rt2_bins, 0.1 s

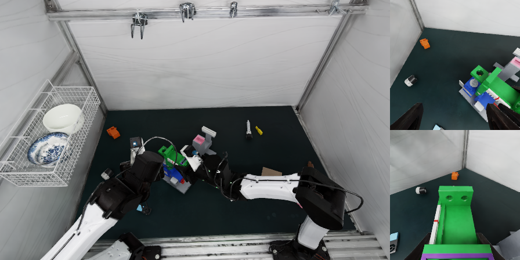R 291 122 181, 60 76 -27, 79 -62 0, 51. L 241 244 274, 82 13 -55, 15 -99 -1, 81. Camera -129 82 875, 64 -2 -77, -4 -100 -1

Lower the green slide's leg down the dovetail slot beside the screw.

0 128 128 125 127 128 128 147 128 128 128 128 128 128 22
